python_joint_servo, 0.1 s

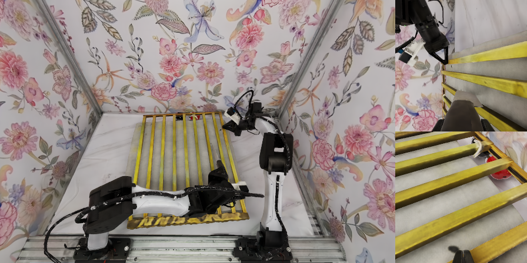R joints -3 141 116 -37 -56 -58, 558 -199 98, 31 81 -49, 93 -36 0, 0. L joints -75 113 72 9 -48 56, 250 -150 156, 87 -35 -34, -37 -2 -93, 33. Camera -126 -41 842, 66 -1 -75, 0 -100 1
right.servo_j([-0.061, 2.461, 2.024, -0.644, -0.984, -1.004])
right.gripper.move(0.000)
left.servo_j([-1.314, 1.964, 1.251, 0.165, -0.842, 0.974])
left.gripper.move(0.033)

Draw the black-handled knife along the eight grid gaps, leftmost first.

right.servo_j([-0.053, 2.472, 2.017, -0.661, -0.925, -1.008])
left.servo_j([-1.398, 1.935, 1.211, 0.034, -0.877, 0.858])
left.gripper.move(0.000)
